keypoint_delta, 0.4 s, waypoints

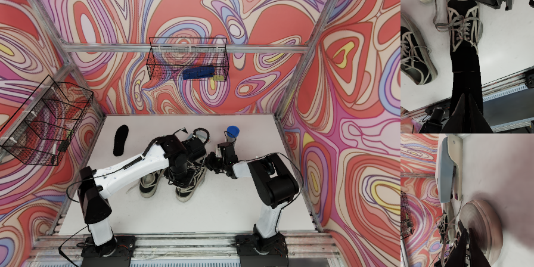R 12 824 482, -72 56 40, 53 83 -19, 3. L -75 695 315, 0 100 3, 91 1 -41, 6. Camera 873, 0 78 63, 100 0 0

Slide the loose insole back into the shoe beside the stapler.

R501518492505514492512519486 L503552516498500506509500501
